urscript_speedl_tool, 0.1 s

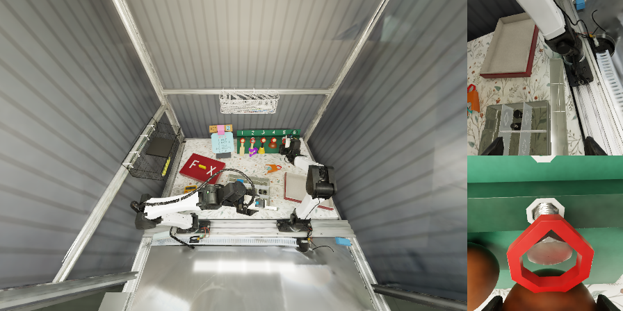R 376 755 665, 4 51 86, 100 -3 -4, 67. L 97 625 200, 81 58 8, -14 32 -94, 62. Camera 897, -1 79 61, 100 2 0

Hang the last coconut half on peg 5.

speedl(in_tool([0.013, -0.001, 0.026, 0.01, 0.03, 0.01]), a=5) # right
rq_move(186) # right
speedl(in_tool([0.000, 0.000, 0.000, 0.00, 0.00, 0.00]), a=5) # left
rq_move(87) # left
